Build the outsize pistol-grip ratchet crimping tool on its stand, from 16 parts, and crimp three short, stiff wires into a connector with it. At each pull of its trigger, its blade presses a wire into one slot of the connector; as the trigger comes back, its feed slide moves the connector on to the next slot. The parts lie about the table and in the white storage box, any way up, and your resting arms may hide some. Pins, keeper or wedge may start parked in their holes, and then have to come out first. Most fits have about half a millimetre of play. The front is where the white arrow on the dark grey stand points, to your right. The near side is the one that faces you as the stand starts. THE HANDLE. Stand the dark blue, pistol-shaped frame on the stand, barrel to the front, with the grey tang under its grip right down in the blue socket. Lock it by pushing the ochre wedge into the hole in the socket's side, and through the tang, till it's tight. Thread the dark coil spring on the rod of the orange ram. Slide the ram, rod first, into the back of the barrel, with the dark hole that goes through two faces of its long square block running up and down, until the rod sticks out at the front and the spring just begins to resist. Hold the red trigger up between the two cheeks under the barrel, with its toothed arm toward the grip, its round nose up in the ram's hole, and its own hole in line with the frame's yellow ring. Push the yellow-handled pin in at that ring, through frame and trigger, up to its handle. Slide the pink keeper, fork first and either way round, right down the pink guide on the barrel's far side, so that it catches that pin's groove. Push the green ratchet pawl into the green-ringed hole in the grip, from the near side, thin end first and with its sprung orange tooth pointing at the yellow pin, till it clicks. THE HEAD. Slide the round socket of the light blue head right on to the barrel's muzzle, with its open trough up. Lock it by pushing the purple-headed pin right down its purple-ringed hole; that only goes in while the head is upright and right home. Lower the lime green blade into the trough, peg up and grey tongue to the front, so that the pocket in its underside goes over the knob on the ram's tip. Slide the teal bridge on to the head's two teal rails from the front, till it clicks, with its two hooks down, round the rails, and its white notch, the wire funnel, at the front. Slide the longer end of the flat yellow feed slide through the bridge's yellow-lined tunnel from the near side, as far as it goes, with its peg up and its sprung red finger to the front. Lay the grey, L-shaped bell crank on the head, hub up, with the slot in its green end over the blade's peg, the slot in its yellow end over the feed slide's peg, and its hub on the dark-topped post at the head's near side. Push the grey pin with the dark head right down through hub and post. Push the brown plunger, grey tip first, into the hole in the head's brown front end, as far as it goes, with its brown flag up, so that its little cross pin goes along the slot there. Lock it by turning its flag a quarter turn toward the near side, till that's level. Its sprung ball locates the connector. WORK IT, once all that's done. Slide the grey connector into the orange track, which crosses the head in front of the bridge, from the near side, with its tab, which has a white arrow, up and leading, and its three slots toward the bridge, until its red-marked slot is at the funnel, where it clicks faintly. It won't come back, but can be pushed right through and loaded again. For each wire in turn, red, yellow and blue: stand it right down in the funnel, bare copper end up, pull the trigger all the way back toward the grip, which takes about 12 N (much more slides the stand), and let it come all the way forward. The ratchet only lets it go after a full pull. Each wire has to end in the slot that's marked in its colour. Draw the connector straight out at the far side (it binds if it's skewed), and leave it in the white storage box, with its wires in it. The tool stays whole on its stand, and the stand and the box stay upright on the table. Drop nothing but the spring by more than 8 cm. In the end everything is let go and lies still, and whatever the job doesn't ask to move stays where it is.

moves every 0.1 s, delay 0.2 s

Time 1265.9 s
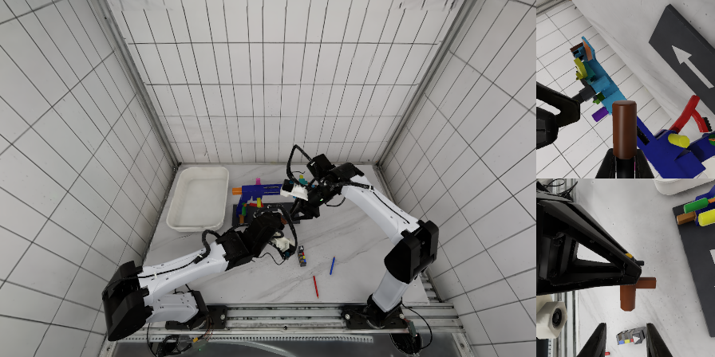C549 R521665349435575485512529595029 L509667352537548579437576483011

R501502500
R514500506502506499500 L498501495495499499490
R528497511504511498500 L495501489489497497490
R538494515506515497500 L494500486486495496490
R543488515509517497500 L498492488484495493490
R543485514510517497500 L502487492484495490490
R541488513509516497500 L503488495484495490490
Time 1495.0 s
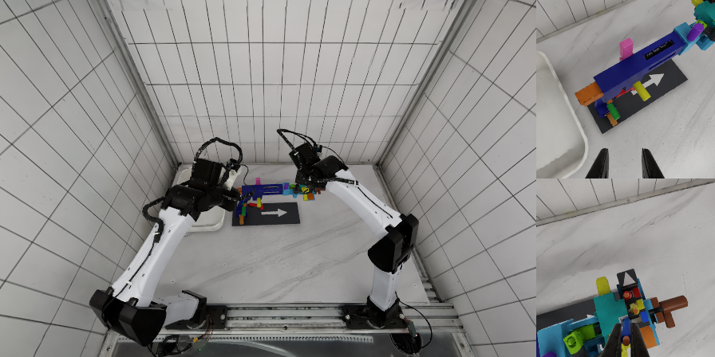C549 R541661390513577563597503475006 L473650362533574559588498453021

R501494500
R502494500
R502494500
R502494499
R502494500
R501494500
R501495500
R501498500
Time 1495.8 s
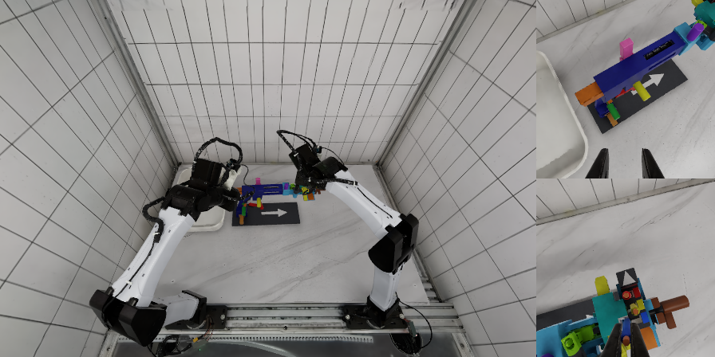C549 R541660390513576564597504475006 L473650362533574559588498453021

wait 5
R499502499
R497505499500499499495
R498505499
R499504500
R499503500
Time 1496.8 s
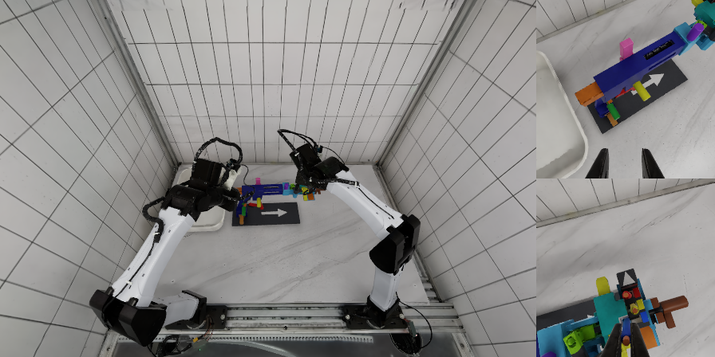C549 R541660390513576564597505476006 L473650362533574559588498453021

R499502499
R499502499
R499502499
R499502499
R499502500
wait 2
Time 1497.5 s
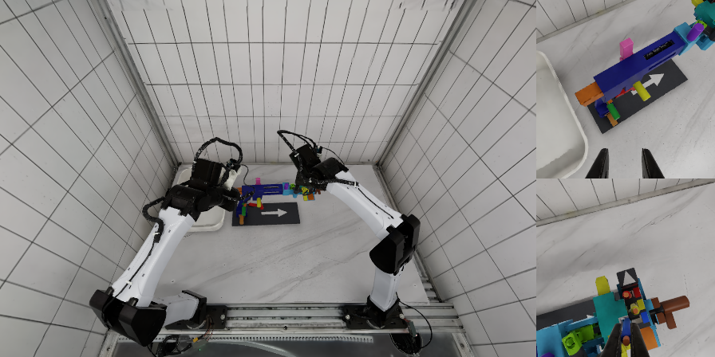C549 R541661390513576564597504476006 L473650362533574559588498453021

hold
R500503500
R500504500
R500504500
hold
R500500500
R501499500
R502499501
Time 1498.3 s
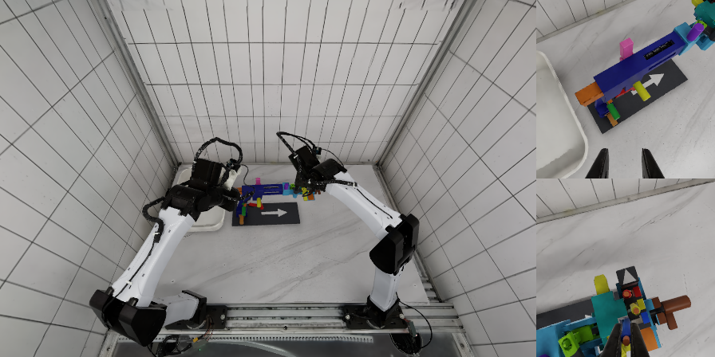C549 R541662390513576564597503476006 L473650362533574559588498453021

R502498502
R501499502
R500499501
R500499500
R499499500
